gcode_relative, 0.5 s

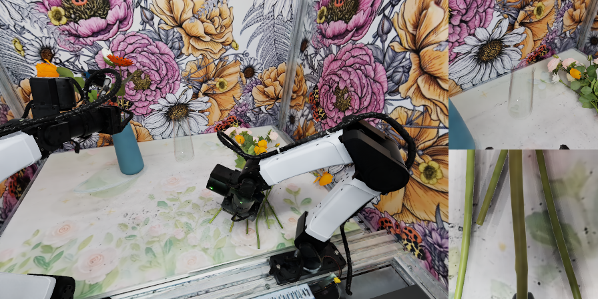R 186 -159 49, 44 -6 -90, -55 -80 -22, 4. L 354 136 342, 78 -56 -29, -57 -82 6, 44. Camera -284 7 633, 80 -20 -57, -25 -97 0

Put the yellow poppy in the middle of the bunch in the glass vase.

T1 G91 G1 X6.0 Y-7.8 Z7.8 A2.4 B-4.3 C1.2 S0.0
T2 G91 G1 X-43.7 Y-21.4 Z21.2 A-1.0 B-2.4 C-7.6 S44.7
